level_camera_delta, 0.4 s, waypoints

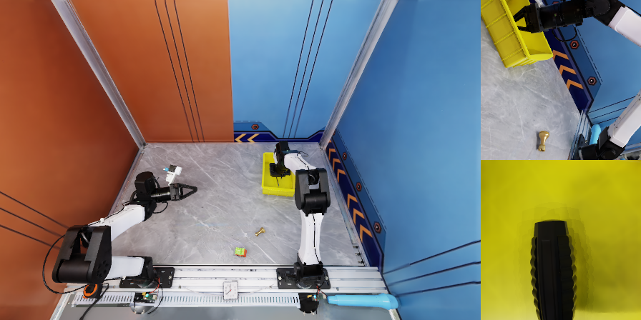R 186 844 615, -9 95 31, 100 8 6, 16. L -200 686 423, 96 13 27, 24 -87 -44, 44. Camera 881, -1 76 65, 100 1 0

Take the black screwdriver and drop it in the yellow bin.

R503512504501500499484 L500501500499500500501
